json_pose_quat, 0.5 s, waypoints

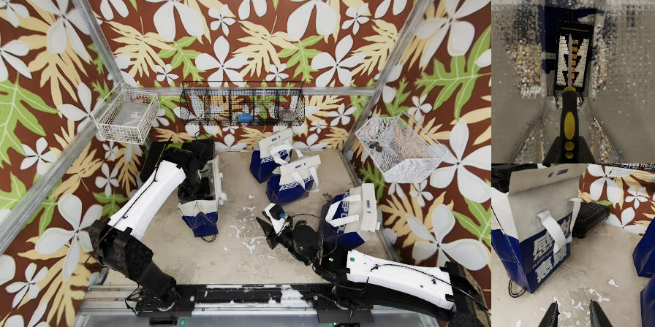R 199 -29 228, 72 65 -23, 67 -74 2, 27. L 283 200 214, 10 1 -100, 20 -98 1, 15. Camera -97 26 839, 66 0 -75, -1 -100 -1
{"right": {"position": [0.199, -0.029, 0.228], "rotation": [0.219, -0.729, -0.287, -0.582], "gripper": 0.027}, "left": {"position": [0.283, 0.200, 0.214], "rotation": [0.001, -0.994, -0.098, -0.049], "gripper": 0.015}}

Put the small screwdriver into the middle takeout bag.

{"left": {"position": [0.288, 0.191, 0.152], "rotation": [-0.034, -0.995, -0.085, -0.032], "gripper": 0.008}}
